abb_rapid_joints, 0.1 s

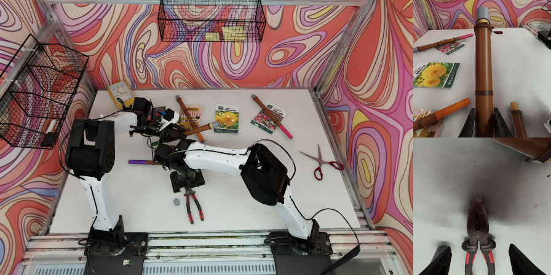R joints 63 128 102 -65 -1 46, 193 74 39, -1 -1 -100, 29 -96 1, 65. L joints -7 115 73 -29 71 71, 375 96 124, -1 -96 -29, -100 1 -1, 19. Camera -144 14 854, 57 -1 -82, -1 -100 1
T_ROB_R: MoveAbsJ [63.4,128.2,102.2,-65.2,-0.6,46.0], vmax, fine, tool0;
T_ROB_R: g_MoveTo 65.5;
T_ROB_L: MoveAbsJ [-7.5,115.5,73.3,-29.2,71.4,71.0], vmax, fine, tool0;
T_ROB_L: g_MoveTo 18.5;

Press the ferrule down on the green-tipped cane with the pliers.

T_ROB_R: MoveAbsJ [63.0,129.0,100.7,-61.9,-0.6,47.1], vmax, fine, tool0;
T_ROB_L: MoveAbsJ [-7.1,115.5,73.4,-29.5,71.4,71.0], vmax, fine, tool0;
T_ROB_L: g_MoveTo 0.0;
